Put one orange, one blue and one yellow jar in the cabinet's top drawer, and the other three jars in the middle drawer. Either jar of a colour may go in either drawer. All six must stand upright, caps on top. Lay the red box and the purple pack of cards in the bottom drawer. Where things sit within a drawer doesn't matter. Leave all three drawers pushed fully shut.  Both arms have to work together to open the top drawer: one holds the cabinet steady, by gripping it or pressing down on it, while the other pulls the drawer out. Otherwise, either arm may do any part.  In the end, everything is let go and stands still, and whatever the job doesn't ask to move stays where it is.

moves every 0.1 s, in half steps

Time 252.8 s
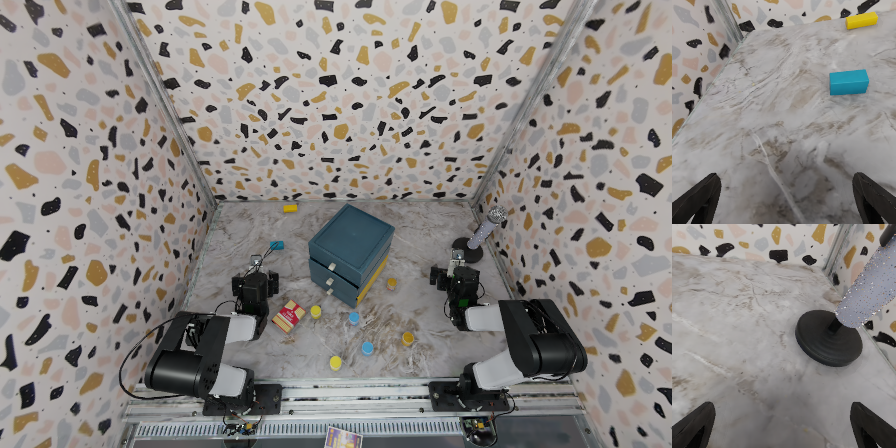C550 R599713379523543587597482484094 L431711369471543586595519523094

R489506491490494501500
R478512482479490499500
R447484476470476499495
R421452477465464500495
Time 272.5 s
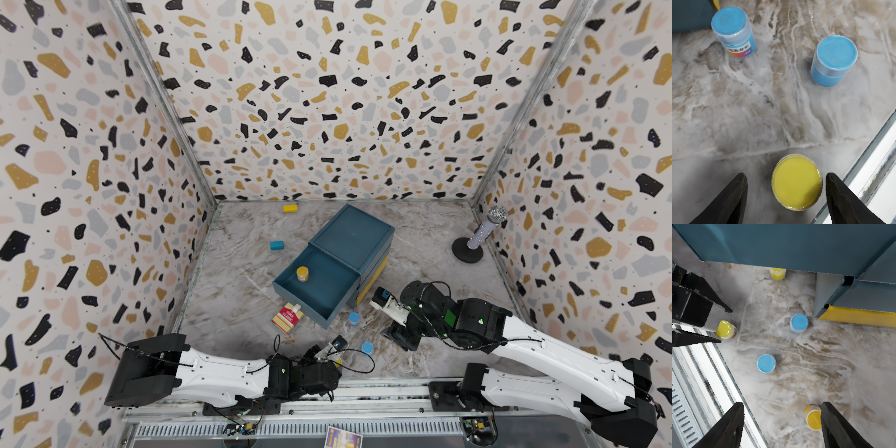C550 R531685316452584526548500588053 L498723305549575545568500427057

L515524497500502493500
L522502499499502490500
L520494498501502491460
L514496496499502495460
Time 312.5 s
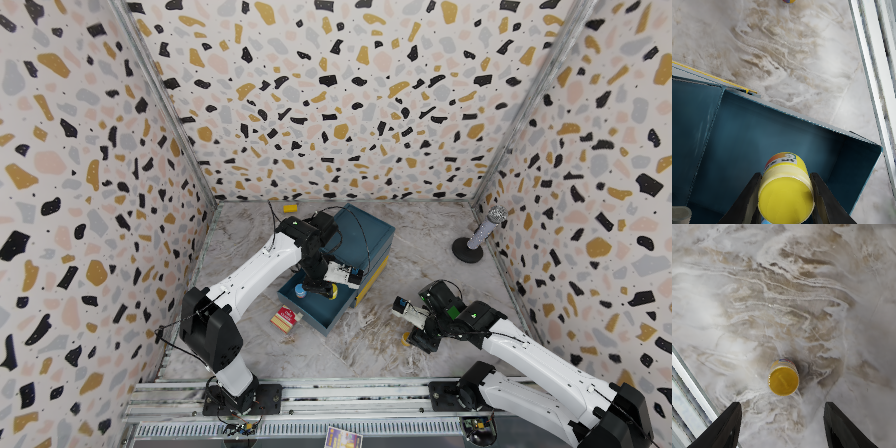C550 R554711319469594517550501587057 L498683339535593488474497403034

hold
hold
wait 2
L504510505504506498490
L508520507506514497490
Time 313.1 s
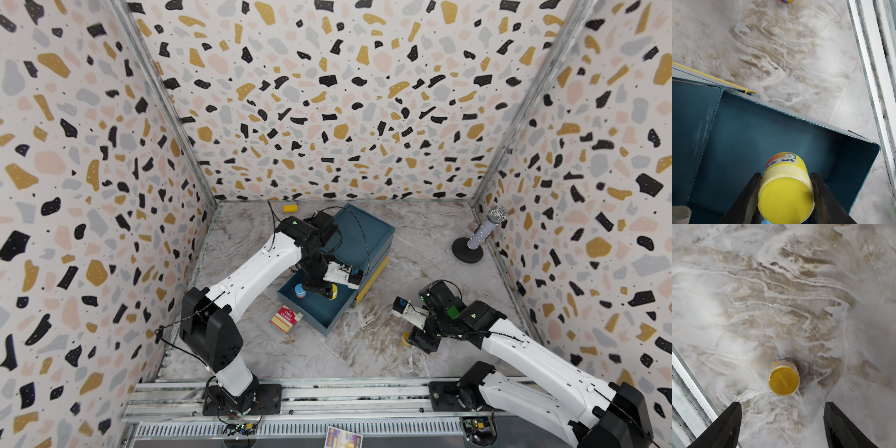C550 R554711319469594516550501587057 L498683339535593488473498404034

L509556505506518497490
L507592504504516498490
L503602502502510501490
L505590508
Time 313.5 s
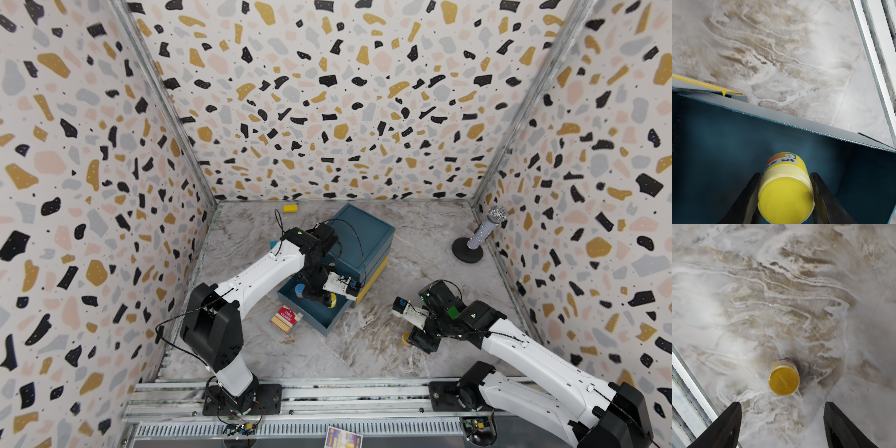C550 R554711319469594516550501587057 L497695337533593484466496406034

R492516509503500502500 L507566509504502498490
R487534518507500504500 L503556506501500498490
R488560516507500504500 L501536505
R489574515507500504500 L502524504
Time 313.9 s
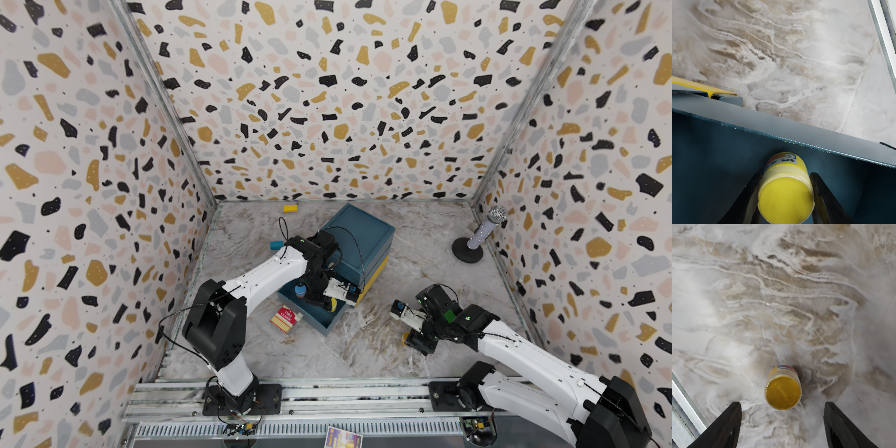C550 R554718319469594516550501587057 L498702338533593484466496406034

R493568508505500503500 L502514501501500498519
R497556505503500502500 L501514498500500500519
R491524511507500504500 L499514497500500500518
R490506513507500504500 L498514496
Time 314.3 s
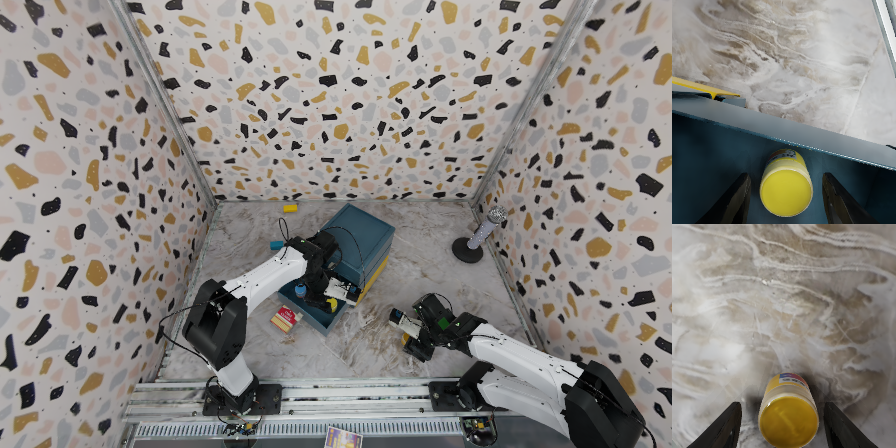C550 R555728318470594514550502587057 L498702338534593485466497406052

R490496513507500504460 L496500495499500502500
R495496509503500502460 L496486495498500503500
R497498505502498501461 L496474495
R498498503503498499467 L498464496
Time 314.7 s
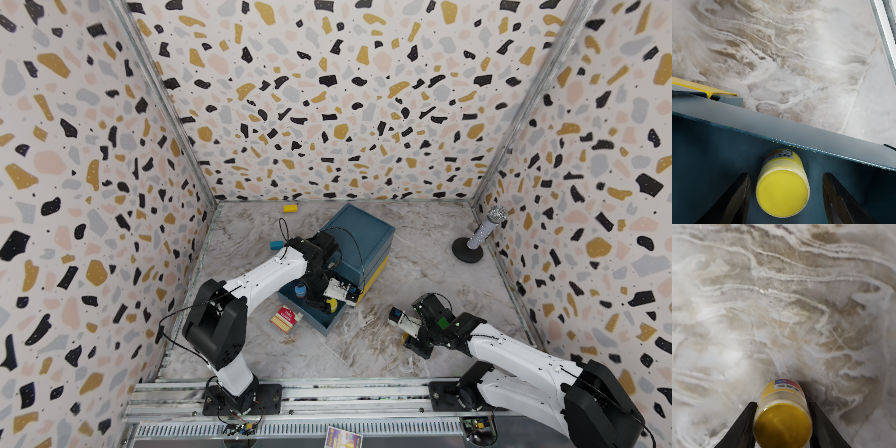C550 R554728319469594516550502587034 L498702338533593484466497406053

R504476498499500497467 L492450498497498501500
R511456490494504494467 L488438497497496501500
R482414503496504495490 L488428500498494499500
R452380518499504497490 L487424502499494497500
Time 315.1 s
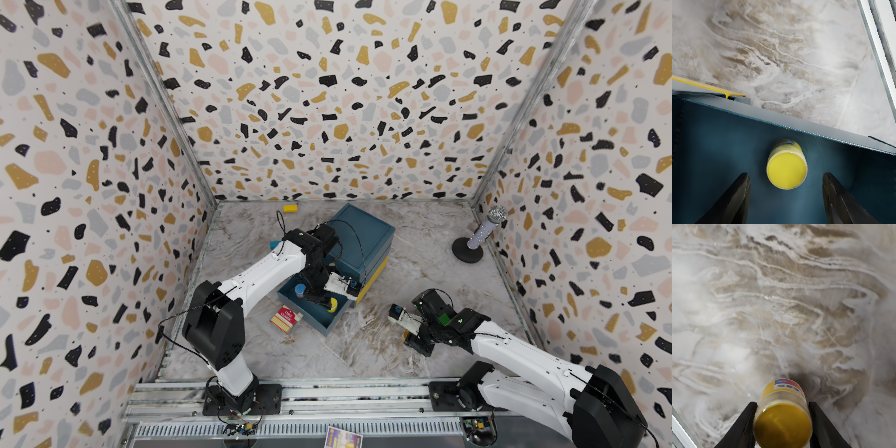C550 R552720319469594515550502587034 L498694339534593485466497406053

R417370530 L445432530501472491500
R404378534499502495490 L406442558501450487500
R397392532496502491490 L371454582501432482500
R396396531496502491490 L363462587502428480500
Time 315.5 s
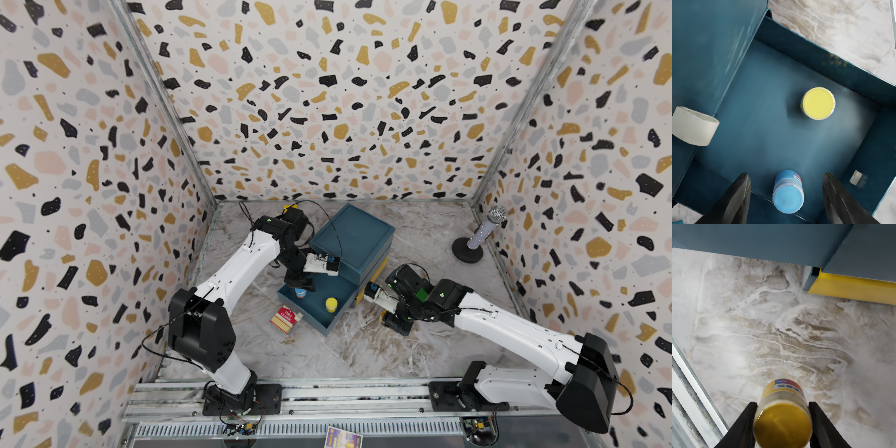C550 R532699326468593515546502589034 L482687351543590497492500400053

R388408536498502492490 L373484590502428480500
R384422539499500495490 L381498600505428480500
R376452541498500492490 L391522610507430481500
R371472542498500492490 L397540620507430481500
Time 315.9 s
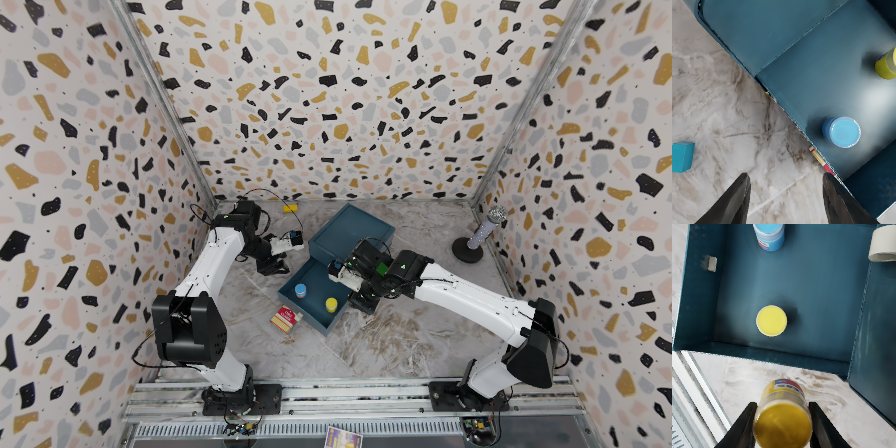C550 R508687333467593514544502590034 L460687365548586516531500405053

R369488541498498492490 L413558613503436483500
R371496542500498493490 L420562604502444485500
R405496532500500496490 L446544575503460490500
R436496523502500497490 L463526550504474493500
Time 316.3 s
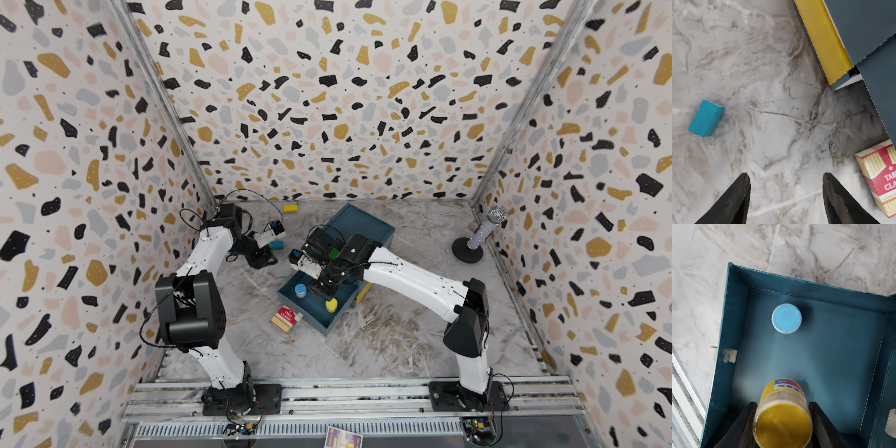C550 R486686341466593513542503591034 L448698378548584527555496416053

R480496507 L484510528505486496500
R498494503 L493502517504492498500
R506498501 L496502511501494498500
R506500501 L495502509
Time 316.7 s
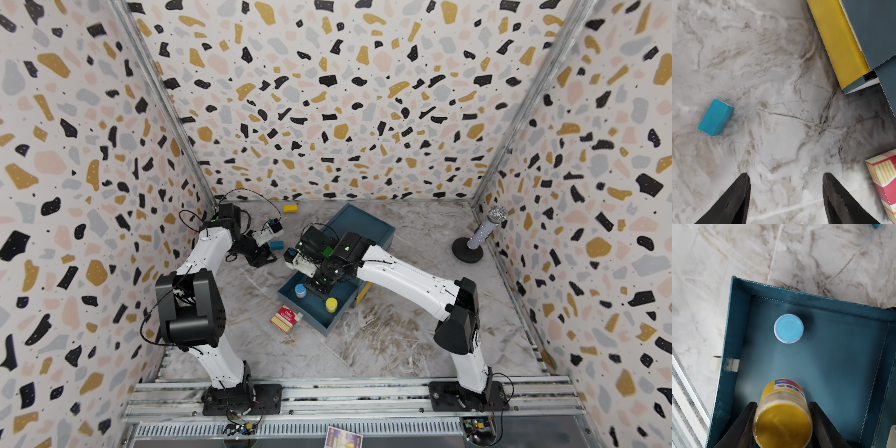C550 R484686341467593513542502591034 L447698380547583530557497418053

R503498502 L496502507
L496502507
L496500507
L495500504
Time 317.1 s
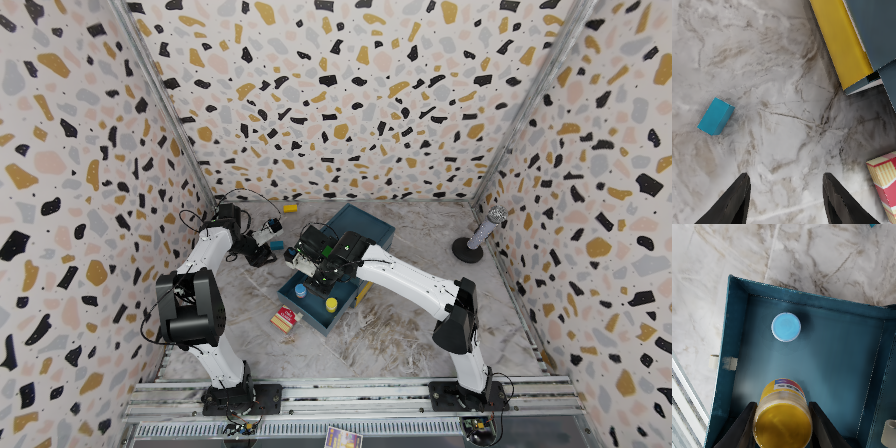C550 R484686341468594513542501591034 L447699381547583530558496419053

L496498502
hold
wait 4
R495512501501500503490
R491524504503500506490
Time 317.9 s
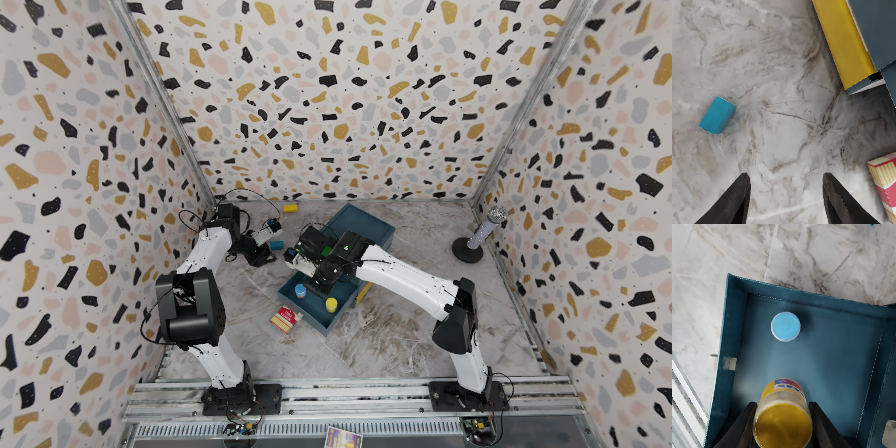C550 R484687341468594514542501591034 L446699381547583530559496419053

R491542504
R495548501
R491534504504500509490
R488526505507500511490
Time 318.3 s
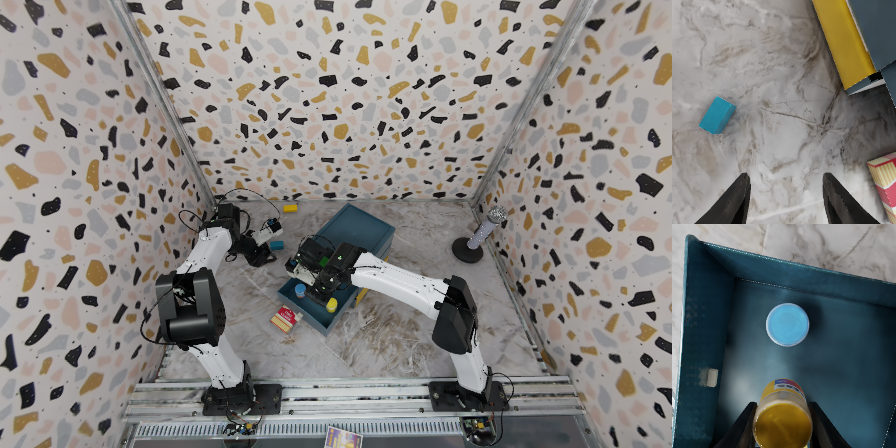C550 R485699341472595512542501591034 L446699381547583530559496419053

R489524503506500513490
R494528503507500511490
R497522501506500510490
R499512502504500509490
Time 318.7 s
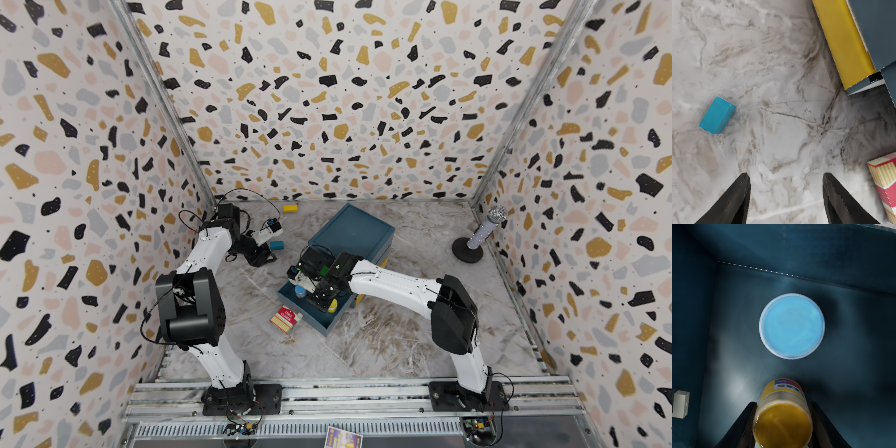C550 R485707341471595512542501591034 L446699381547583530559496419053

R499496502504500509490
R503496499503500506490
R505496499502500504520
R506496497501500503520
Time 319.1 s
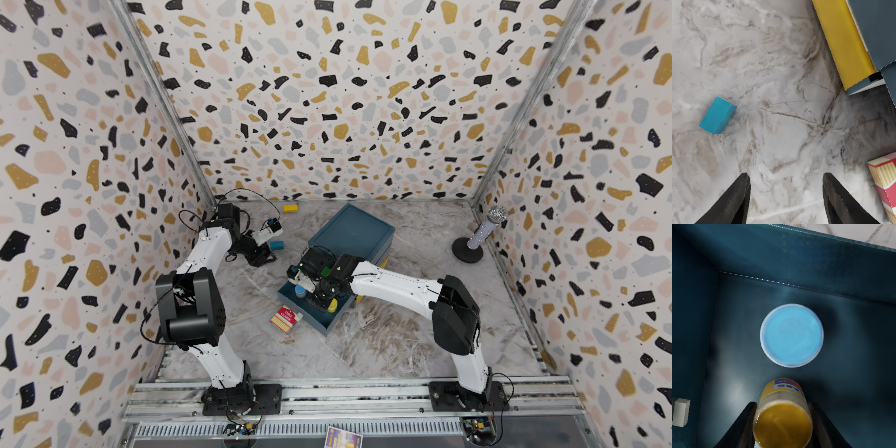C550 R484707341469594513542501591043 L446699381547583530559496419053

R509496496500500500518
R506494497
R513478494498500499500
R518460492498500496500
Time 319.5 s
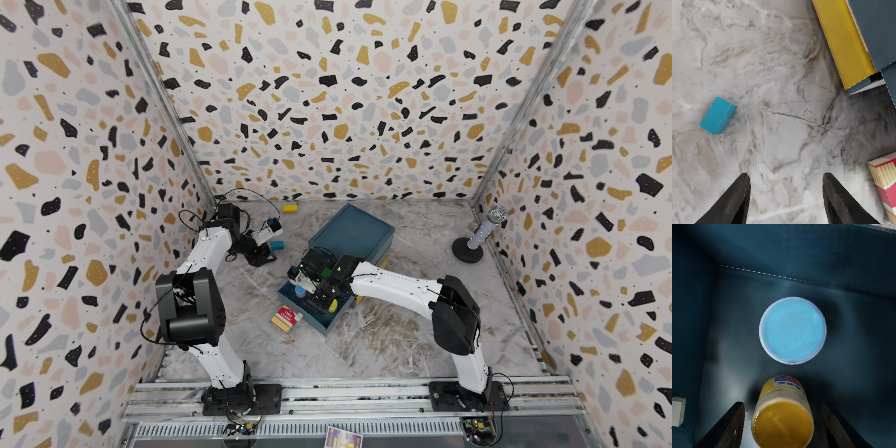C550 R485708341470595513542501591052 L446699381547583531559496419053

R516420489
R511382490500502500500
R512382449502502504506
R524410400501500503506
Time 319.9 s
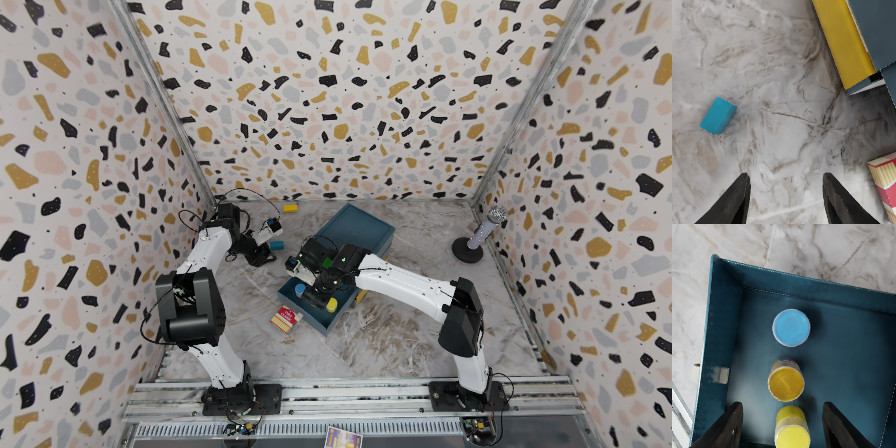C550 R484693338467593515543501590056 L446699381547583531559496419053

R542444353498496496509 L505496491506504494500
R546464339497494494506 L507492483510508487500
R544482347499496495509 L502490445519514476491
R542492358499498497506 L498484413527516470491
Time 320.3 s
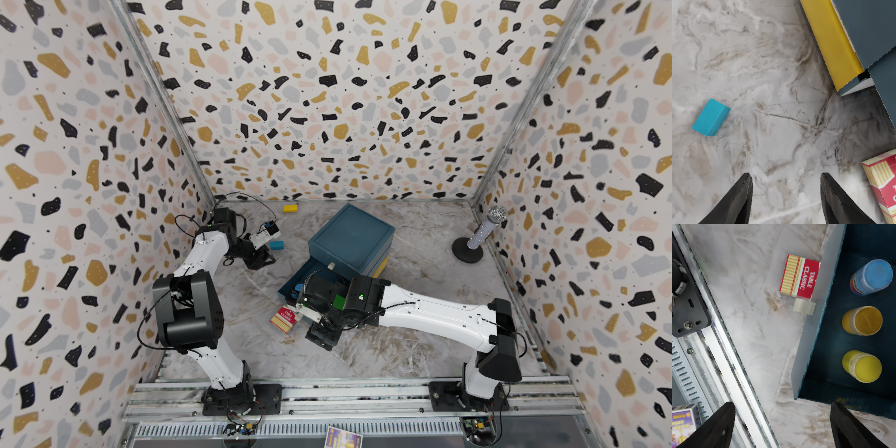C550 R490686310467594511535502594067 L446699376554578532557494418047

R538514365499498497509 L498478378534516462484
R530526369500500500506 L505472366541518457489
R523550374501500503509 L523476365542516453484
R516566377500500507506 L543480368538512451490
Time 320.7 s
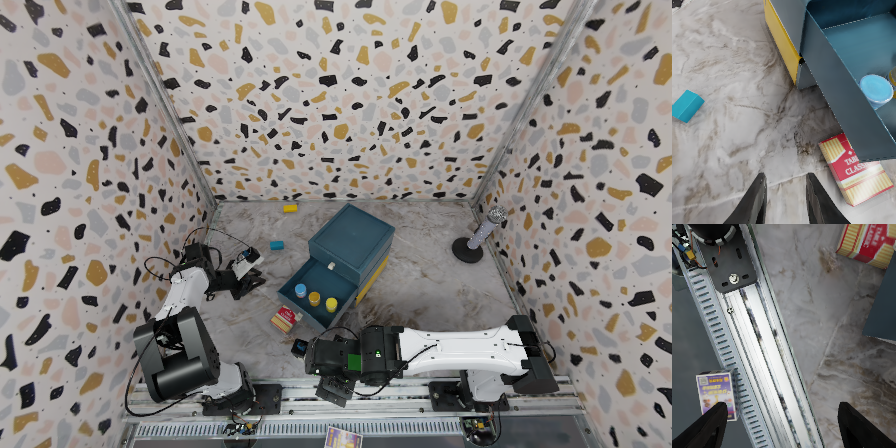C550 R497692285469595508528501596078 L444697356568560542555496416027

R517578380500500507509 L574484370532512449484
R512580382499500509506 L591484373530510448489
R509574387499498509508 L596488385525510454489
R507570393500498507505 L589492397520506458494
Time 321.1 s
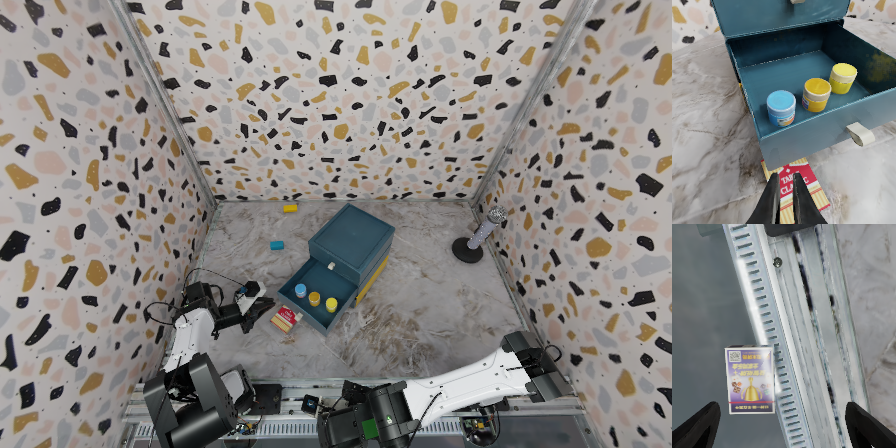C550 R503706264470595505521502598088 L457696336580537547551498414010

R502552425501498505505 L564498426514506471500
R502544453503498499500 L544504449508504482500
R497530485 L524502475503504488500
R496518500 L515506486498504492500
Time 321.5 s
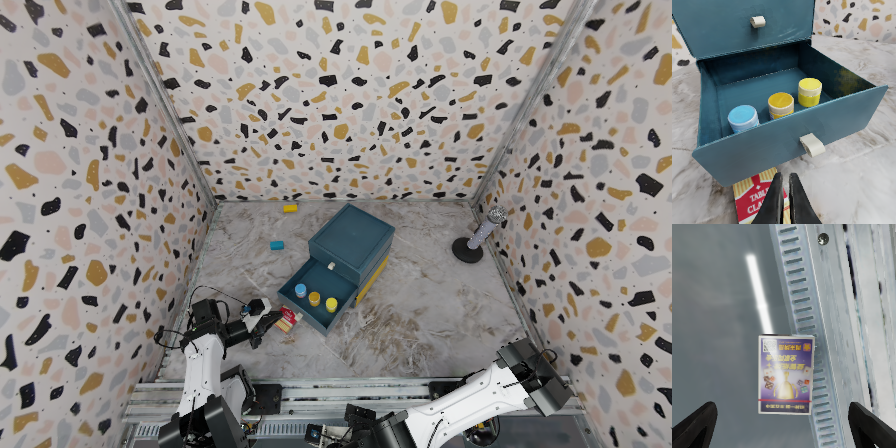C550 R504711255469595503518503598091 L463696329583528548550501413007

R496514507505504499500 L511506490495502492500
R498514508505502499500 L511506490495502492500
R500514507505502499500 L509508489494502494500
R500516507506502497500 L509508489496502495500
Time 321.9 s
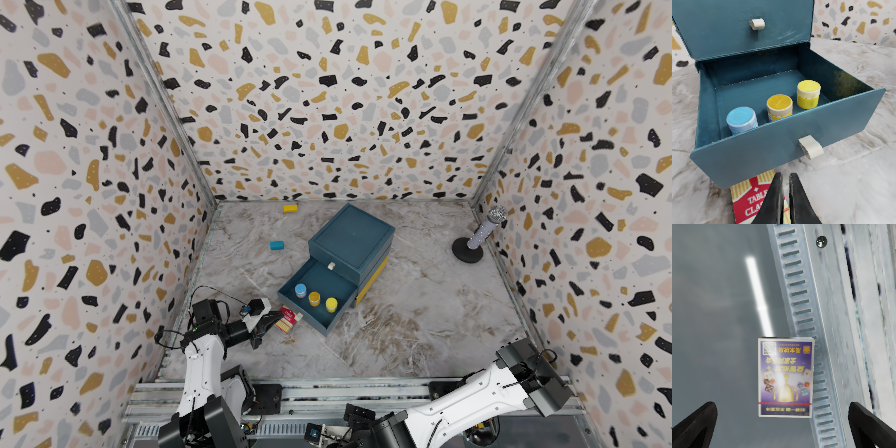C550 R504712255468595504519503598091 L463696329584527548550500413007

R500514507505502496500 L508506491
R500508504 L506504494
L502502497
hold
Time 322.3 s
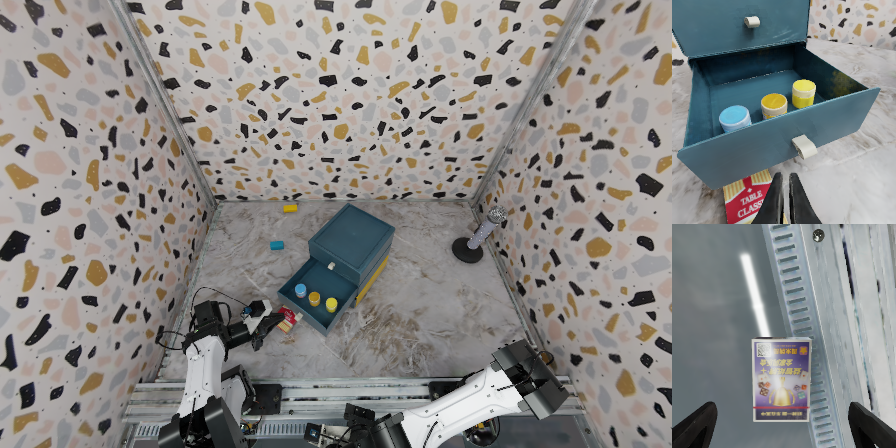C550 R504713256470595506520500598091 L464696328584526547549498413007

hold
hold
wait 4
R498496499
R497496498
